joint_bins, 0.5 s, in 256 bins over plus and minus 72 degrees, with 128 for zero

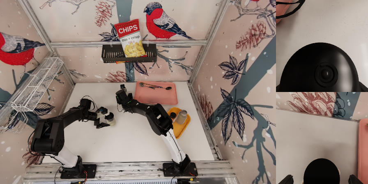R joints 43 132 98 -1 27 16, 507 55 95, 84 16 -52, 20 -98 1, 70. L joints -2 94 51 -30 52 77, 305 157 86, 14 -79 -60, -99 -10 -10, 86. Camera -124 -55 883, 65 0 -76, -2 -100 -1

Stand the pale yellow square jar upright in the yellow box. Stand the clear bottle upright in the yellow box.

128 129 128 128 128 129 139 128 128 128 129 128 128 195
